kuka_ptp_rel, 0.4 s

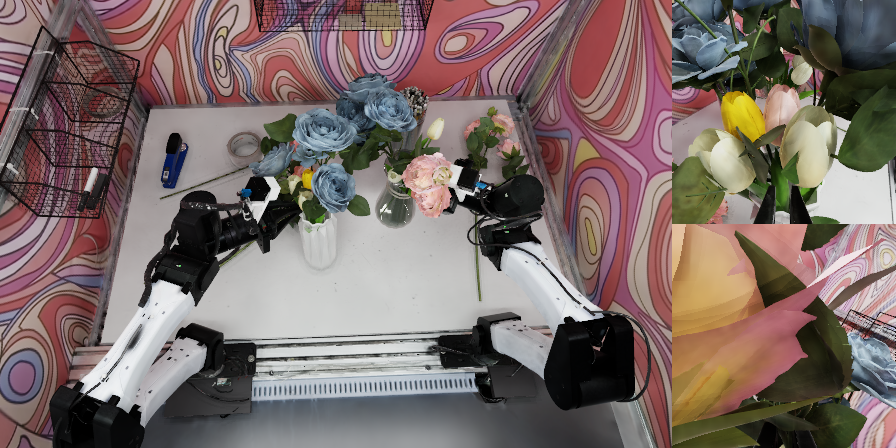R joints 7 62 32 47 -61 -10, 268 -126 334, 36 92 15, 82 -39 42, 9. L joints -21 48 35 -1 41 7, 231 97 276, 45 -88 -17, -89 -46 4, 9. Camera -157 35 964, 46 -2 -89, -4 -100 0

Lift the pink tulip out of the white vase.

R: PTP_REL {A1 1.42, A2 -5.54, A3 7.72, A4 -14.06, A5 1.17, A6 -0.70}
R: GRIP(0.0)
L: PTP_REL {A1 -2.28, A2 2.21, A3 0.61, A4 2.00, A5 -2.33, A6 -0.25}
L: GRIP(8.3)
